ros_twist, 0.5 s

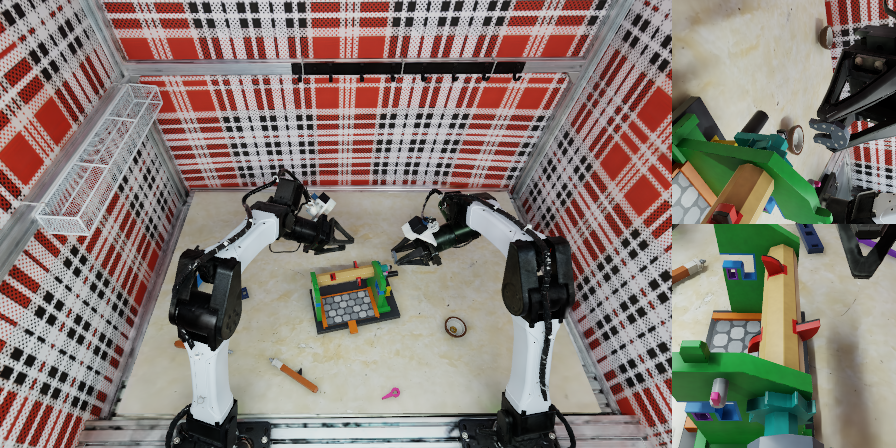R 374 -98 157, -17 89 -42, 98 20 3, 29. L 398 38 179, 0 -89 -46, -19 -46 87, 38. Camera -121 64 886, 64 -1 -77, -1 -100 0

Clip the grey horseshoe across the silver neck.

right_twist: {linear: {x: -0.005, y: -0.003, z: -0.031}, angular: {x: -0.04, y: 0.04, z: 0.00}}
right_gripper: {position: 0.000}
left_twist: {linear: {x: 0.000, y: 0.000, z: 0.000}, angular: {x: 0.00, y: 0.00, z: 0.00}}
left_gripper: {position: 0.039}
